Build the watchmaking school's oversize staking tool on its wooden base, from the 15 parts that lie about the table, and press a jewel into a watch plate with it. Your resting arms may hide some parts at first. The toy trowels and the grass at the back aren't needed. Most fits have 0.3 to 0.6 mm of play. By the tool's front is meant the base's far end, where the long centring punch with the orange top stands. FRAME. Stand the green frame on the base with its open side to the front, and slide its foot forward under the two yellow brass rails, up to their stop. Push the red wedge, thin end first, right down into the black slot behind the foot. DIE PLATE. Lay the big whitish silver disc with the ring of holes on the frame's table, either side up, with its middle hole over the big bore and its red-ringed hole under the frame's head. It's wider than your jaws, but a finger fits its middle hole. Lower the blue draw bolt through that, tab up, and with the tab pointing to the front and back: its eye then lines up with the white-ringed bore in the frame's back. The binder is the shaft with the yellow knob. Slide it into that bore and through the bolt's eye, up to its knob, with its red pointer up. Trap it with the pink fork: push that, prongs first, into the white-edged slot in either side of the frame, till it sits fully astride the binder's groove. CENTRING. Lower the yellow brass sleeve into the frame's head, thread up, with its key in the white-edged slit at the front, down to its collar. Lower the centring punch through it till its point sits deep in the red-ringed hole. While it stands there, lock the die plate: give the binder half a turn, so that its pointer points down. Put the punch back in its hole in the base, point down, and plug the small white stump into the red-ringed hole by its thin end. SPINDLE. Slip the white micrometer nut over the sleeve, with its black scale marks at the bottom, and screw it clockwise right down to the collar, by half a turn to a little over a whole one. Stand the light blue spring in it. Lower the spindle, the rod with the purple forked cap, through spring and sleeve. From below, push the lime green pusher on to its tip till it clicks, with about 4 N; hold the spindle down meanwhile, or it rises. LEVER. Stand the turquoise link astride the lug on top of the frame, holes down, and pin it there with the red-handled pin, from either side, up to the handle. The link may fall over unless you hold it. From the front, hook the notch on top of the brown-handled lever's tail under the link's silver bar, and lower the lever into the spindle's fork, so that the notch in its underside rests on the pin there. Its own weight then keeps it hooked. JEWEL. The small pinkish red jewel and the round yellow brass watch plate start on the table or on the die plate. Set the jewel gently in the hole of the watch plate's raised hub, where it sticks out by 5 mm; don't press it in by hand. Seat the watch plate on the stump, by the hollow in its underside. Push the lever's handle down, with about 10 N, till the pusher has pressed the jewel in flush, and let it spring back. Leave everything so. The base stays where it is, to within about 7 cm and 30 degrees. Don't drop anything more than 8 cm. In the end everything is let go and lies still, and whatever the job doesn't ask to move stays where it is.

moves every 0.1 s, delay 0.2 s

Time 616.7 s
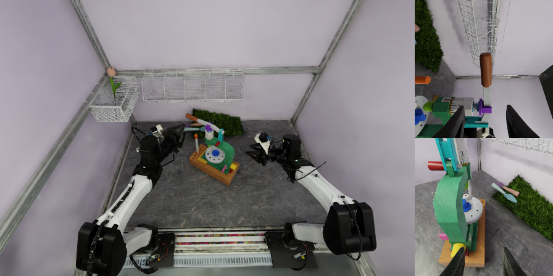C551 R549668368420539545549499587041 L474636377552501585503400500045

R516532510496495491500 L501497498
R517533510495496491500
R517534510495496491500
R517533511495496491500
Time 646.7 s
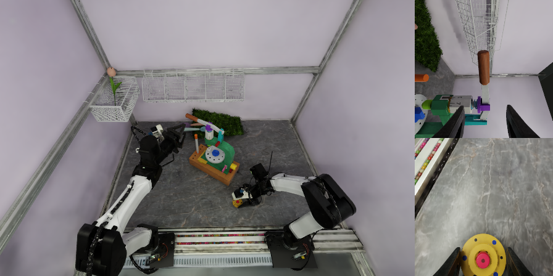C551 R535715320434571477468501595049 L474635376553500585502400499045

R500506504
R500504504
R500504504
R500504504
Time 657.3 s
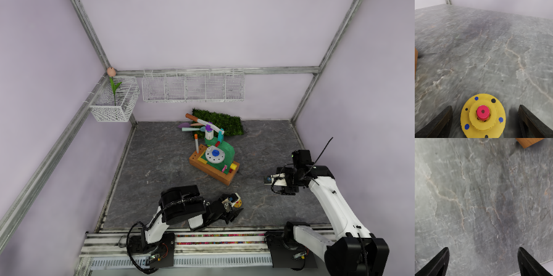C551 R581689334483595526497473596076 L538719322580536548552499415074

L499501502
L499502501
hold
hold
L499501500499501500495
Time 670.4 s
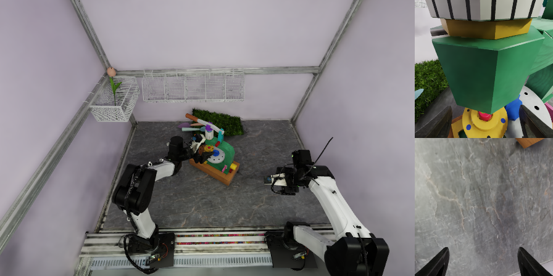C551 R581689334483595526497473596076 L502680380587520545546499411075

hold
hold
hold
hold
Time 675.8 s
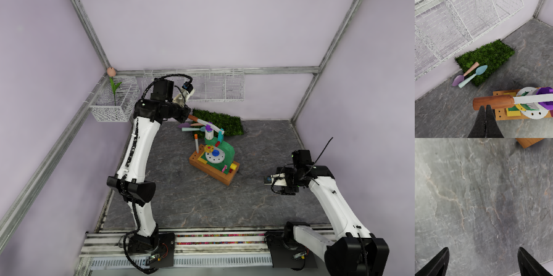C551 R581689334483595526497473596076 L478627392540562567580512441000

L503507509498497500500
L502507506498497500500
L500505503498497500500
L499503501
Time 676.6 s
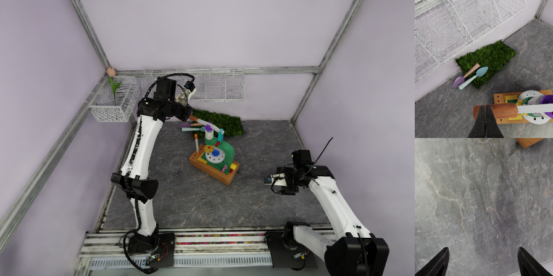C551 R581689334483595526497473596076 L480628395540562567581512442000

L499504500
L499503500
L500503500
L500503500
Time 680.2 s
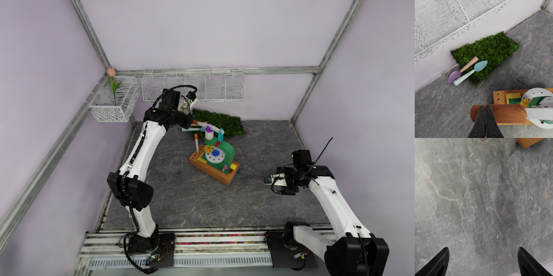C551 R581689334483595526497473596076 L480642396538565566582510443000

L497513492496500502500
L498516491495500502500
L498518491494501502500
L498518491494500503500
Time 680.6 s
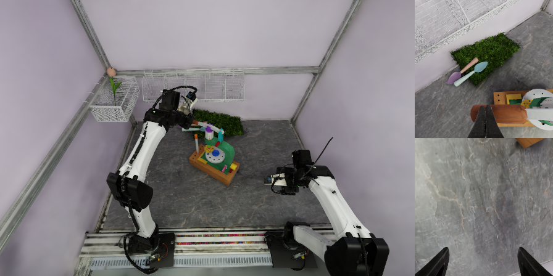C551 R581689334483595526497473596076 L480642396538564567582511443000

L497518491493500503500
L497516491494500503500
L497517490493500503500
L497520489492500503500
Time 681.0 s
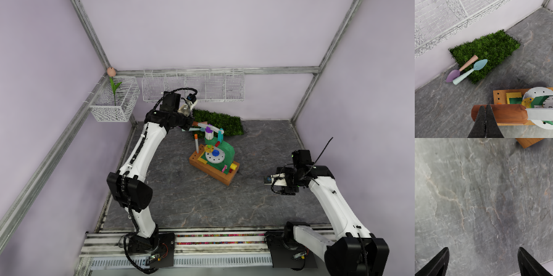C551 R581689334483595526497473596076 L480645396537565566582510443000

L496522489491500503500
L496525488491500504500
L496527487490500504500
L496530486488500504500
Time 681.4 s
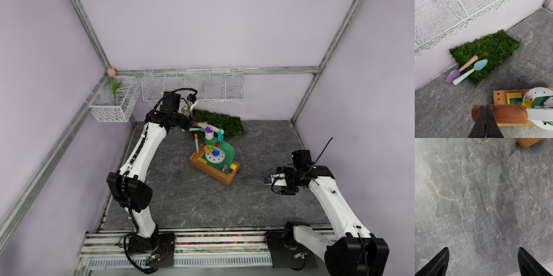C551 R581689334483595526497473596076 L480645396538565566582510443000

L495533486487500505500
L495536485486500505500
L495536485486500505500
L495536485486500505500
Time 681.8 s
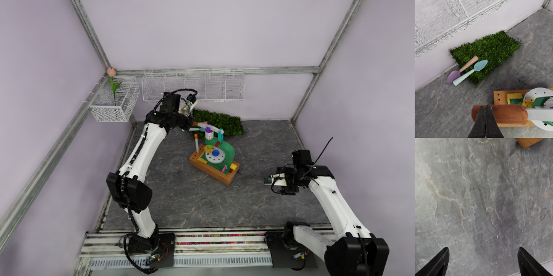C551 R581689334483595526497473596076 L480645396538564567582511443000

L495535485486500505500
L495535485486500505500
L495535485486500505500
L495535485486500505500
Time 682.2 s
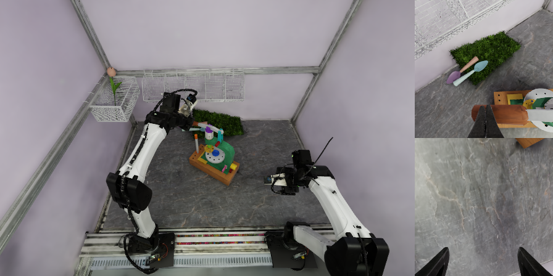C551 R581689334483595526497473596076 L480645397538564567582511444000

L495535484486500505500
L495535484485500505500
L495538484484500505500
L495541484484500506500
L495543483483500506500
L494546482482500506500
L494549482481500507500
L494552481480500507500
L494554480479500507500
L494557480479500507500
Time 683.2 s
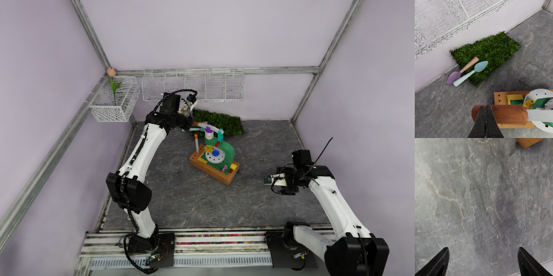C551 R581689334483595526497473596076 L480645397538563567582511444000

L493560479478500508500
L493563478477500508500
L493565478475500509500
L493568477474500509500
L492570477473500509500
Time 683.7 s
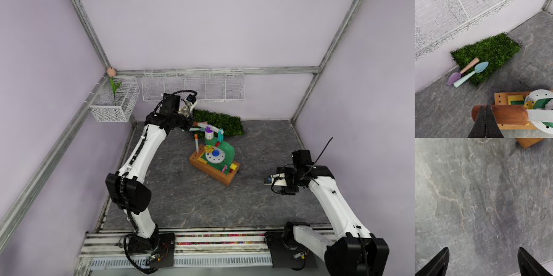C551 R581689334483595526497473596076 L480645397538563568582511444000

L493570477473500509500
L493570477473500509500
L493570477473500509500
L493570476473500509500
L493570477473500509500
L492570477473500509500
L492570477473500509500
L492570477473500509500
L492570477473500509500
L493570477473500509500
L492570477473500509500
L492570477473500509500
L493570477473500509500
L500500500500500500500
hold
L500504499
L500505498
L499505498
L498505499
L497505499
L497504498497500501500
L498504498497500501500
L499503497496501501500
L498503497496501501500
L498501497496501501500
L499500496496501501500
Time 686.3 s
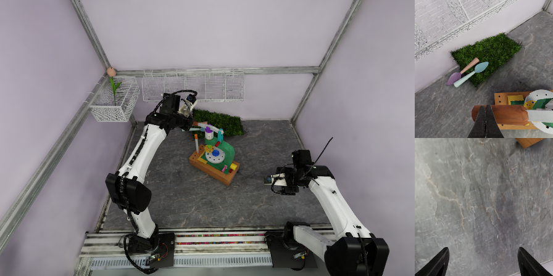C551 R581689334483595526497473596076 L480645397538563568582511444000

L499496495496501501500
L498493495496501501500
L498490495497501501500
L498489494497501501500
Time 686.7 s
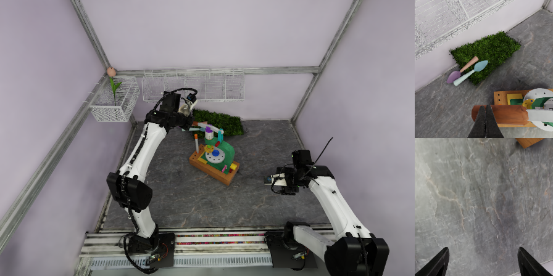C551 R581689334483595526497473596076 L480644396538565566582510443000

L497489493496501501500
L497488493496501501500
L497484493496501501500
L498480493497501501500
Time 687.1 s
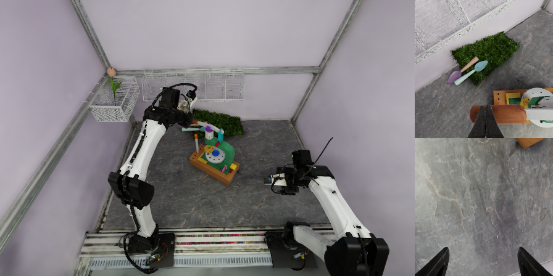C551 R581689334483595526497473596076 L480639396537566565582510443000

L498477496500501500500
L499477499502501499500
L499485498
L499491498
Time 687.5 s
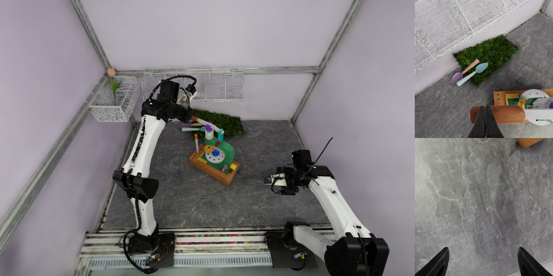C551 R581689334483595526497473596076 L480633397537566566582510443000

L499496497
L499495498
L499494499
L500493499
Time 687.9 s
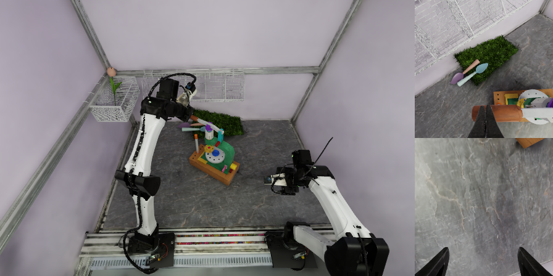C551 R581689334483595526497473596076 L480632396537566565582510443000

L499492499
L499493500
L499496500
hold
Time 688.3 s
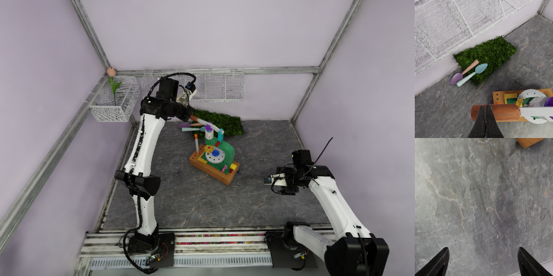C551 R581689334483595526497473596076 L480630396538565566582510443000

hold
hold
hold
hold
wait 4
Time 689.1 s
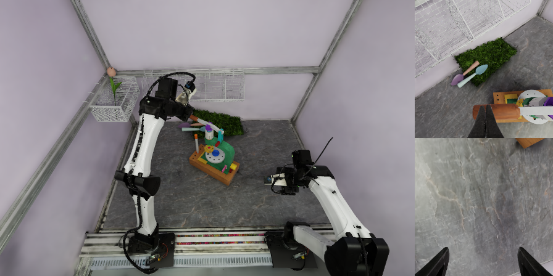C551 R581689334483595526497473596076 L480630396538565566581510443000

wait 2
L500498500
L500498500
L500498500
L500498500
L500498500
L500498500
L500498500
L501491497504501497500
L502484494507503493500
L500477481510504490500
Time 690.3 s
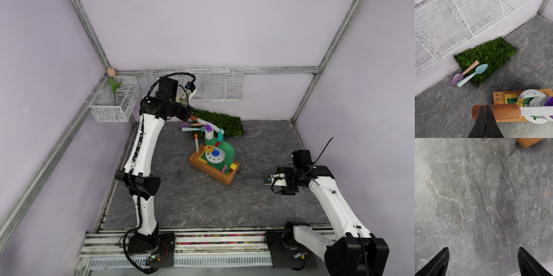C551 R581689334483595526497473596076 L480631396538565565581510442000

L498464471513504487500
L498461465515505485500
L499461466516505484500
L499473469514505484500
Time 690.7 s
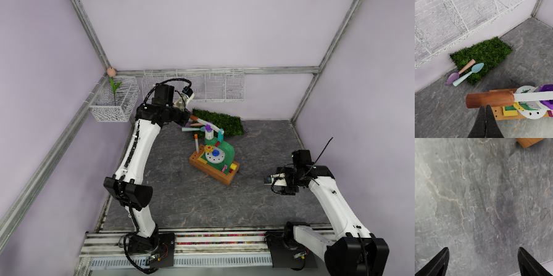C551 R581689334483595526497473596076 L478629387547557568580506440000

L500482472512505485500
L502491475512506485500
L503496476512507486500
L503499477513507486500
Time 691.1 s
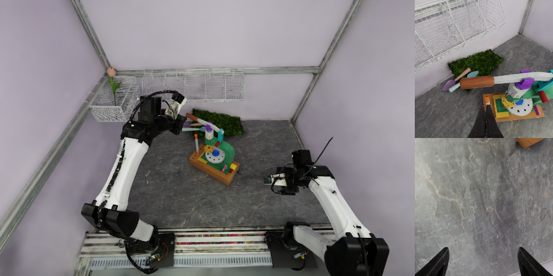C551 R581689334483595526497473596076 L476628378554546570578503438000

L504499478514507486500
L504503479515508487500
L505506480515509487500
L505511483515509488514
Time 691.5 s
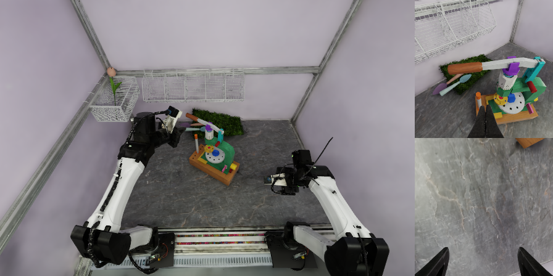C551 R581689334483595526497473596076 L476635369563534570575499434000

L505515484515509488508
L506518487515508490513
L505518490515507491508
L505505494514506493506
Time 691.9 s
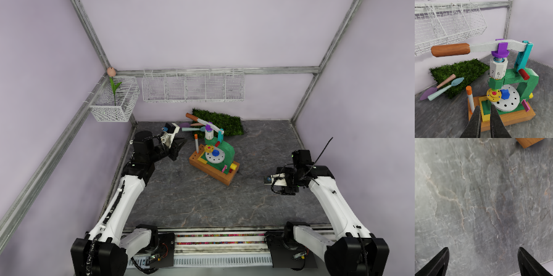C551 R581689334483595526497473596076 L476649363570521568570498428014

L504505497513505494519
L504509498513505494519
L504511499509504495509
L504519500507504496517
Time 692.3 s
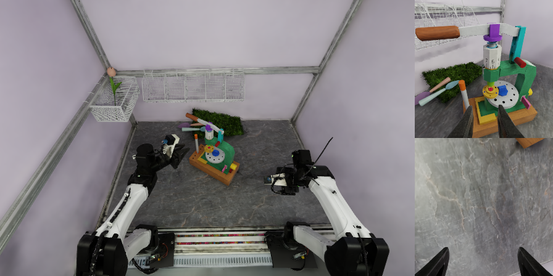C551 R581689334483595526497473596076 L477657362574511566566502425035

L504516501508504496517
L503513500506503496509
L502513500504502496518
L502508500505502496518
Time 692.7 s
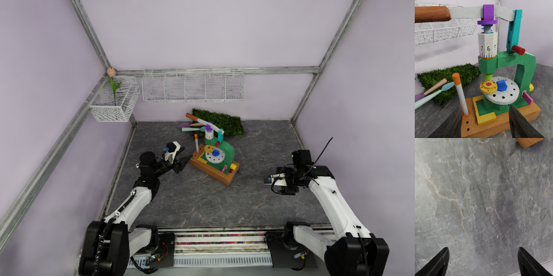C551 R581689334483595526497473596076 L478665361576508564564502423052

L501511500503502497509
L501512500502502497500
L501508500501501498500
L501506500500501498500
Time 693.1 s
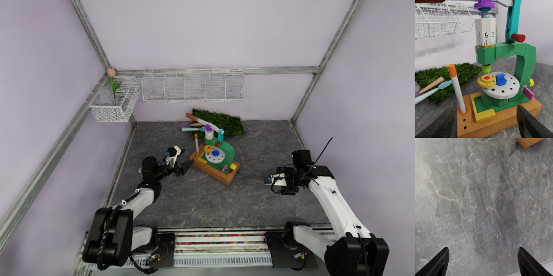C551 R581689334483595526497473596076 L478670361577505563563503423069

L501505499498501499500
L501508499497501499500
L501511499495501499500
L501513500495500499500
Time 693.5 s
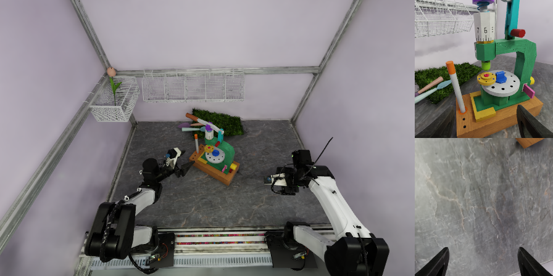C551 R581689334483595526497473596076 L478671361578504563563504422069

L500510500495500499500
L500507500496500499500
L500504500497500499500
L500504500497500499500
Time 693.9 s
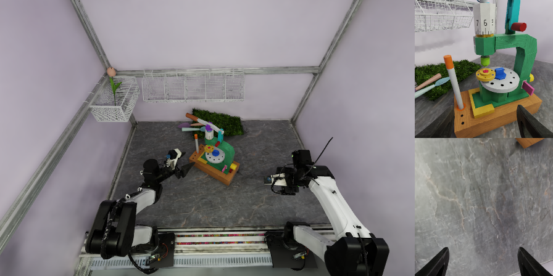C551 R581689334483595526497473596076 L478674361578506563563502422069

L500504500497500499500
L500504500497500499500
L500504500497500499500
L500504500
L500503500
hold
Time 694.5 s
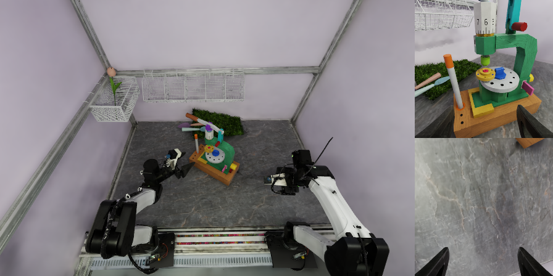C551 R581689334483595526497473596076 L478674361578506563563500422069

hold
hold
hold
hold
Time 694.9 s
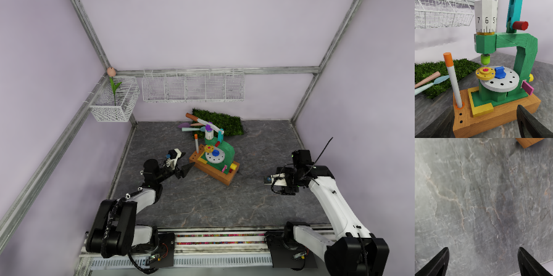C551 R581689334483595526497473596076 L478674361578507563563499422069

hold
hold
hold
hold
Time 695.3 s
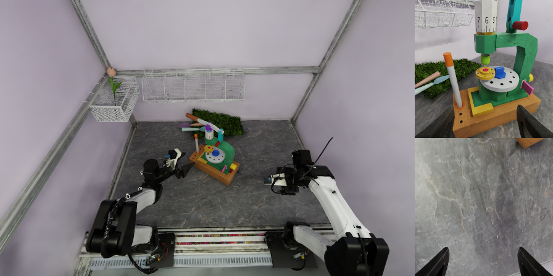C551 R581689334483595526497473596076 L478674361578507563563499422069

hold
hold
hold
hold
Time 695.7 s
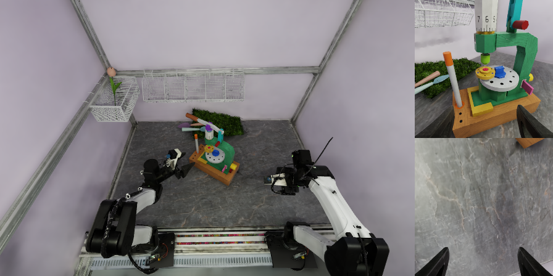C551 R581689334483595526497473596076 L478675361578507563563499422069

done
